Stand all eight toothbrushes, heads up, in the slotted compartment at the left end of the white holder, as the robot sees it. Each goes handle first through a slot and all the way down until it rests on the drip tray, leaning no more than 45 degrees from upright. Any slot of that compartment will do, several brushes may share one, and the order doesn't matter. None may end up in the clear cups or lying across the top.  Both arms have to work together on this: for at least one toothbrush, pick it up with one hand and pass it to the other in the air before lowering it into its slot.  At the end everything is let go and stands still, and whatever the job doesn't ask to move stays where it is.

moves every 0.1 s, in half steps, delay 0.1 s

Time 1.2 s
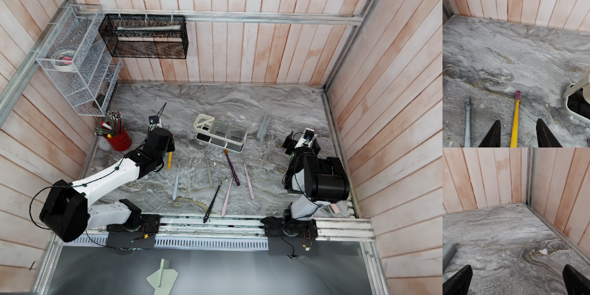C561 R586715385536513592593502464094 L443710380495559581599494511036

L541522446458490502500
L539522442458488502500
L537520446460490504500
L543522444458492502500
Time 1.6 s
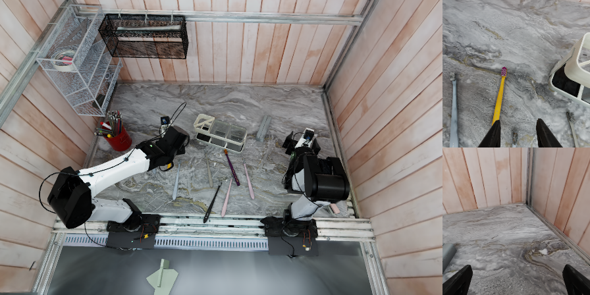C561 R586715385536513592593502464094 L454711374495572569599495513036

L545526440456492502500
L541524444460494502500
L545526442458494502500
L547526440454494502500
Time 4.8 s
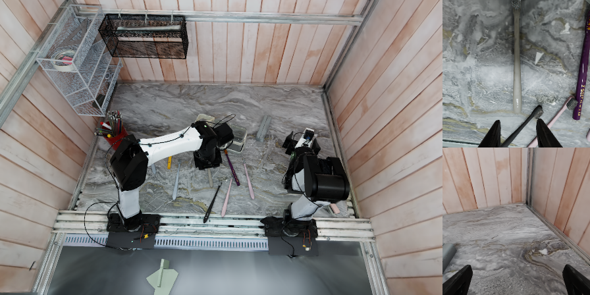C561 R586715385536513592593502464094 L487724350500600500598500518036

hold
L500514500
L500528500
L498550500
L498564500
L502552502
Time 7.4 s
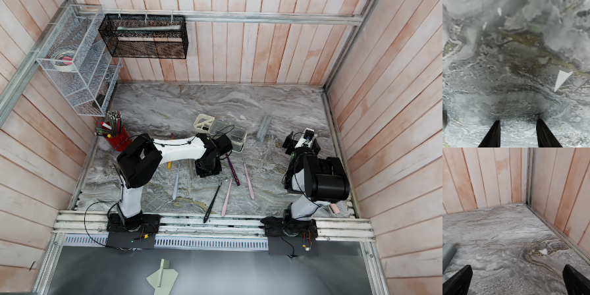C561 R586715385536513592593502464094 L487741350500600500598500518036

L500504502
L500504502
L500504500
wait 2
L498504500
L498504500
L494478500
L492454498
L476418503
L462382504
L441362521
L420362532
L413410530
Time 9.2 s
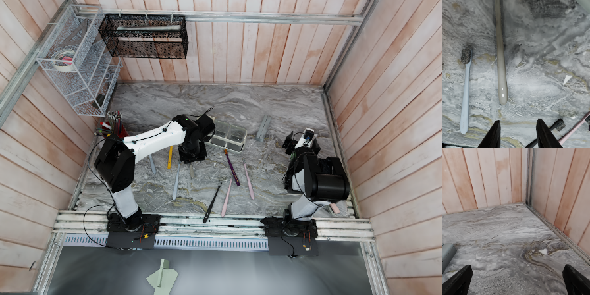C561 R586715385536513592593502464094 L472723357500600500598500521036

L472488503500506500500
L478488505
L480486509
L485486511504504498500
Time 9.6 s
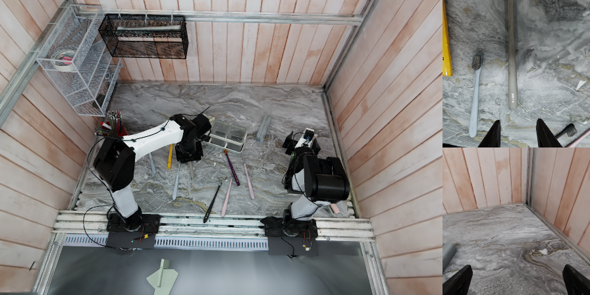C561 R586715385536513592593502464094 L468725358498600498598502520036

L487488513504504496500
L489488511506504496500
L490486509504504496500
L494482506504504496500
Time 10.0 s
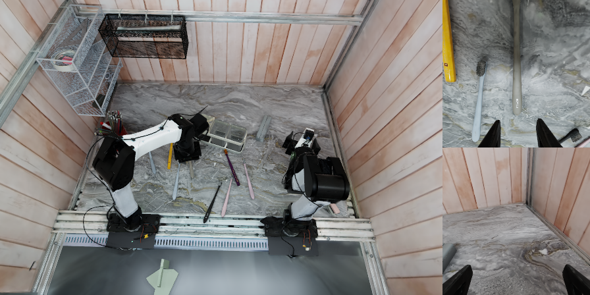C561 R586715385536513592593502464094 L466727359498600498598502520036

L498478506506504496500
L498478506506504496500
L498478504504504498500
L498480504
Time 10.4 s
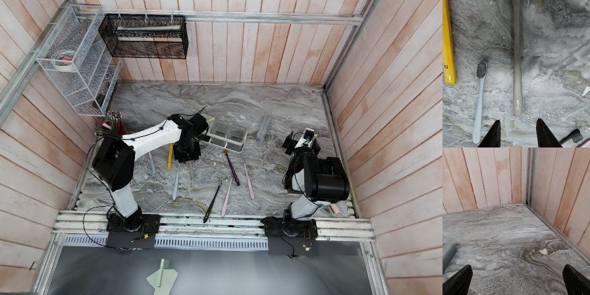C561 R586715385536513592593502464094 L466726359499600499598501519036

L498484502
L498488502
L498490502
L500492502
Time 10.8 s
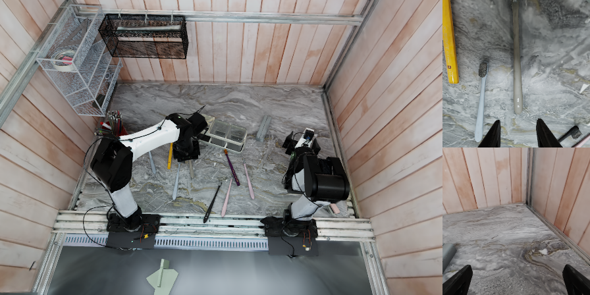C561 R586715385536513592593502464094 L466724359500600500598500518036

L500496502
hold
hold
hold
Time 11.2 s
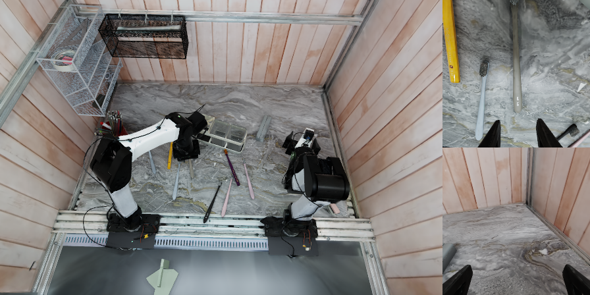C561 R586715385536513592593502464094 L466724360500600500598500518036

hold
L500516502502498500500
L498530504
L498552504502496500500
L496568504
L498558506
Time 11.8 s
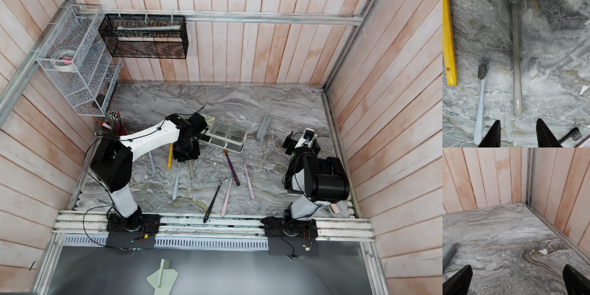C561 R586715385536513592593502464094 L466727359500600500598500518036

L502558508
L502558508
L500556502
L498554500
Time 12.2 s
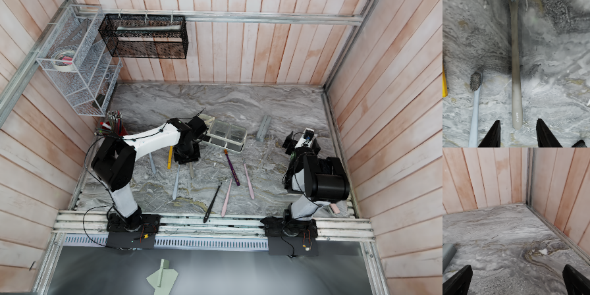C561 R586715385536513592593502464094 L466733360501600501598499518036

L498548502
L498544500
L496544498
L496542498
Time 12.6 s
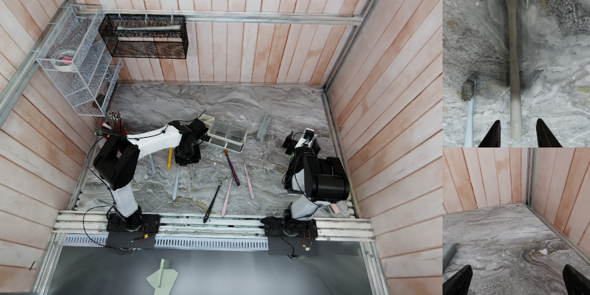C561 R586715385536513592593502464094 L467736361501600502598498518036

L494540496496496504500
L494542496496496504500
L494544494496496504500
L494540494496496504500
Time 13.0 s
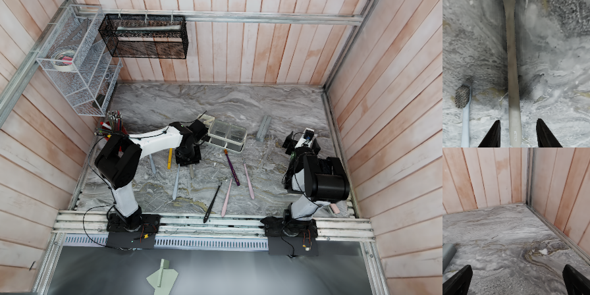C561 R586715385536513592593502464094 L467738361501600502598498518036

L494536494496496504500
L494530496
L494528494496496504500
L492528492496496504500
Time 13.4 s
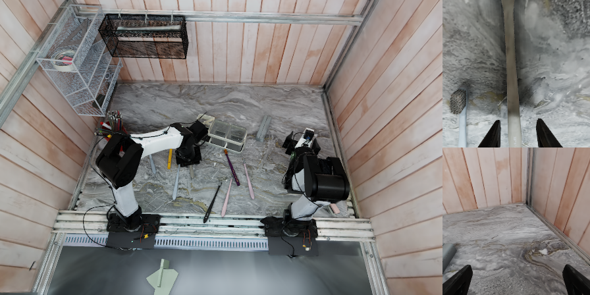C561 R586715385536513592593502464094 L467739361502600502598498518036

L492528492496496504500
L492524492496498504500
L496514498
L500506502
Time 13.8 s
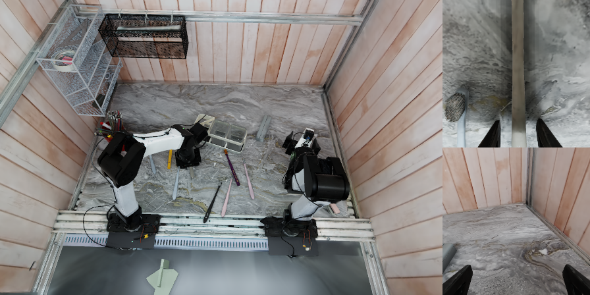C561 R586715385536513592593502464094 L466741360500600500598500519036

L500506500
L500506500
L500506500
L500506500
L500506500
L500506500
L500506500
L500506500
L500506500
R484484499500498500460 L500502500
R466466496498496500460 L500498500
R448448493496488502460 L500498502500500500464
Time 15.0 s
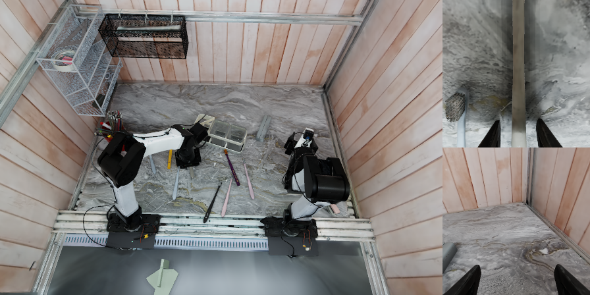C561 R584714385535514593594502465065 L466741360500600501598500519036

R441444491492484504480 L500498502500500500464
R445462489484484505488 L502498502500500498484
R439484489474482505500 L502498502500500498488
R435494485470480504500 L502498500500500498488
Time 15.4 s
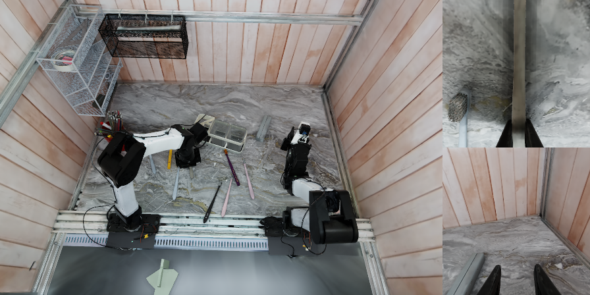C561 R573698384523509597597505476035 L465741360499600501598501520013

R433490485470478504500 L502498500500500498488
R457500488476486503500
R443488485476482503500 L502474494504502496490
R419478482476476503500 L499452488508504496490
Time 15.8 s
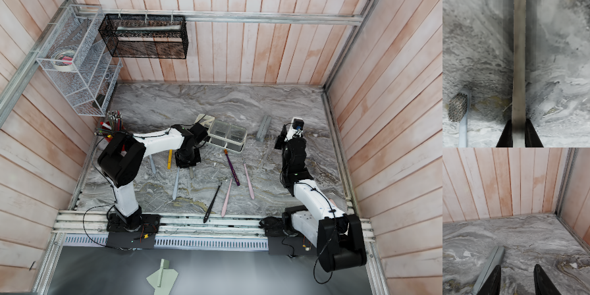C561 R564694382513518598599504486035 L465741360499600501598501520013

R393450477478468505500 L499426478519512489490
R391436476480468507500 L498404466529518482490
R409454475478474505500 L496404462533520482490
R423472476478478503500 L500414468533522484490
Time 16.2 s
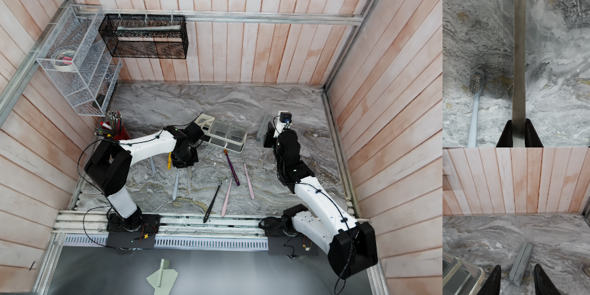C561 R544681379491523597599508508035 L465730356508599511598491516013

R433482477478482501500 L503428476533522488490
R459494486482490499500 L501454484524516495490
R455486488486490501500 L501452486524516493490
R447478487488486503500 L503446488528518491490
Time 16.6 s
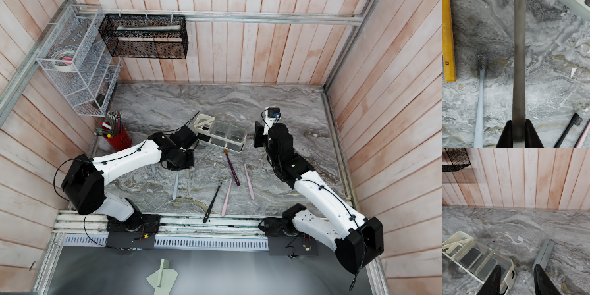C561 R534678376481531593598509517035 L465722353514597522598484507013

R429466486488480505500 L503434484531520488490
R449470491492486504500 L507444490527516489490
R449472491490484505500 L510446497527516489490
R439476487488480503500 L510450499528518491490
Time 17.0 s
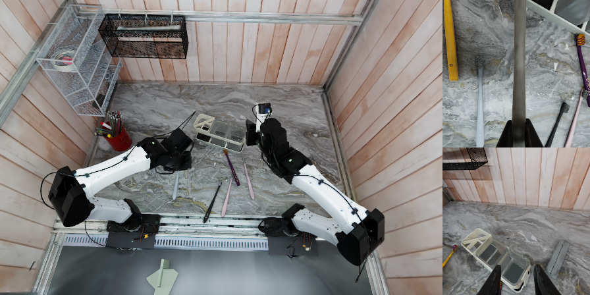C561 R525674375472534590596512525035 L465715351521592532598478499013

R421466486486474505500 L512440497531520488490
R441472487490480505500 L512446501527516489490
R441476489490478505500 L516446507531516486490
R433480487488474505500 L521446513533518486490
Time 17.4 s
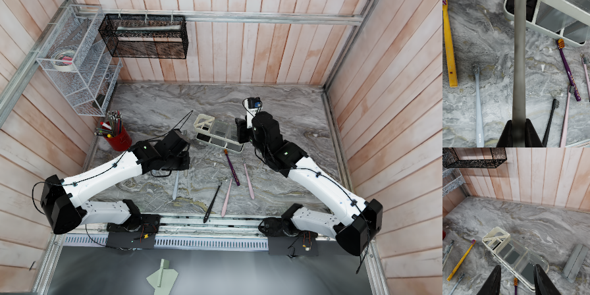C561 R515669374462537584592514536035 L465709350528587540596474490013

R425476490486470507500 L523444513535520486490
R417476490486464509500 L533430526543524480490
R417478492484460509500 L540426536547526478490
R424486494484458509500 L549426550553528475490
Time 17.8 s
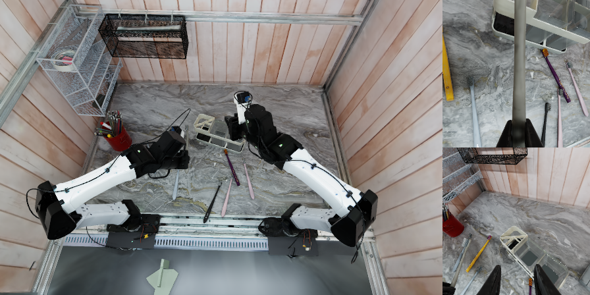C561 R503665374448541575585520548035 L468703352537579549593470478013

R434492495484458507500 L555426559555530473490
R452500494488464505500 L562430569557532471490
R468500498490470505500 L566430569556532469490
R478498495494478502500 L559436553547528474490
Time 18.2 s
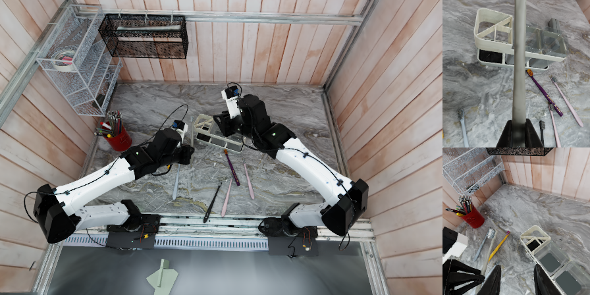C561 R495666374435544562576526560035 L473699362549565558587468462013

R486494495498486502500 L558442545545526474490
R490492495500490502500 L554442537543524476490
R494492498502494502500 L550448535541524476490
R496492500 L544448530537520478490
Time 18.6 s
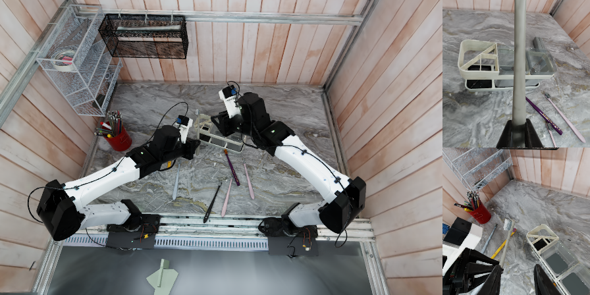C561 R493666373432545558572528563035 L479698368558553562581468451013

R498492502 L539448524535518478490
R498492502 L537448518533518480490
R500492504 L535450514533516480490
R498494502 L531454514531516482490
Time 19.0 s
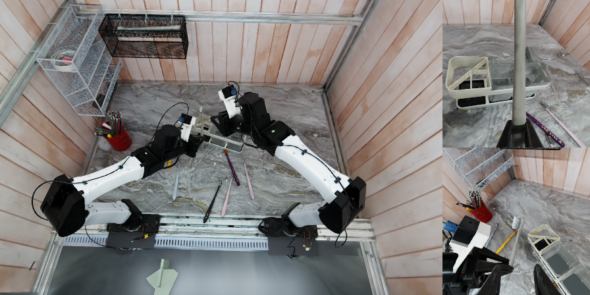C561 R493665373431544557571528564035 L482697371564544563576469443013

L526454509527514485490
L526454509529514484490
L528454507531514482490
L524460503527512485490
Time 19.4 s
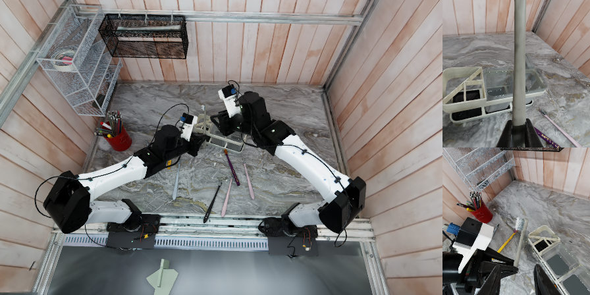C561 R493665373431544557571528565035 L485697373569537563573470438013

L518460501521510487490
L514454501519508489490
L512454499517508489490
L510460499516506491490
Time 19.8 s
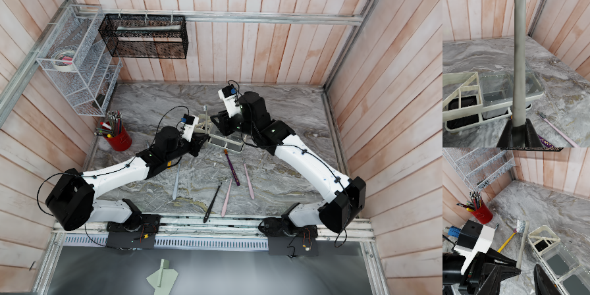C561 R493665373431544557571528565035 L486696373570534563571471436013

L510462499514506491490
L508466500512506493490
L506472498510504493490
L504478498506502496490
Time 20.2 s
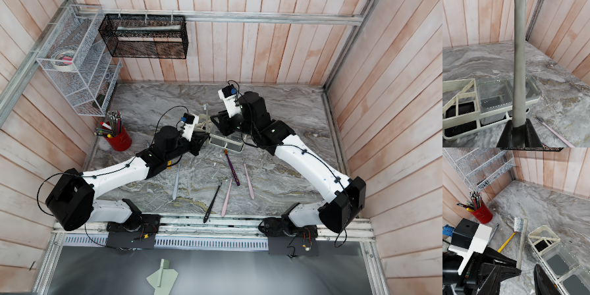C561 R493665373431544557571528565035 L487694373573530562569472433013

L502484500
L500490498
L500494500
hold
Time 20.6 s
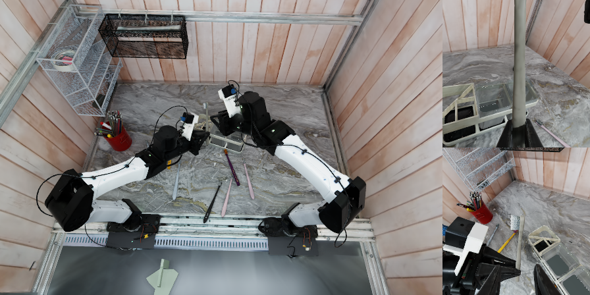C561 R493665373431544558571528565035 L487692373573527562568472432013

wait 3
R494506506
R487510513
R475518521
R471522527
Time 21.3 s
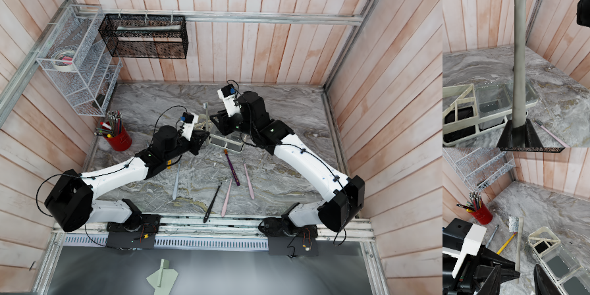C561 R492666375431544557571528565035 L487692373573527562568472432013

R477514521498500500500
R477506515
R479500513
R481500511
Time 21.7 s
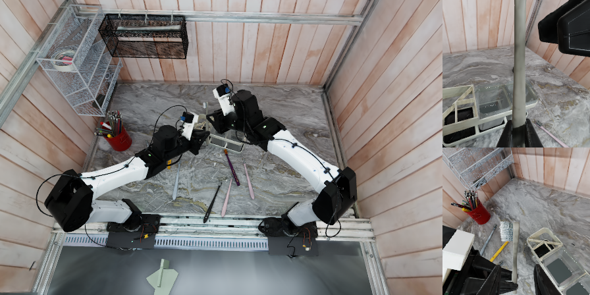C561 R488669378431545557571528565035 L487691373573527563568472432013

R483506511
R485508511
R488504507
R488502507
